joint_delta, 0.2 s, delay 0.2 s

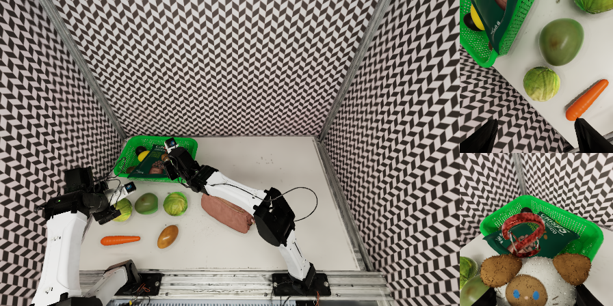R joints 54 120 106 -11 12 11, 392 178 234, 69 58 -44, 61 -79 -8, 57. L joints 18 58 62 -64 0 76, 228 379 207, 46 15 -87, -73 -49 -47, 83. Camera -110 -61 890, 64 1 -77, 0 -100 -1

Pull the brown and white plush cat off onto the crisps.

R507676710472508492494 L500500500500497500501
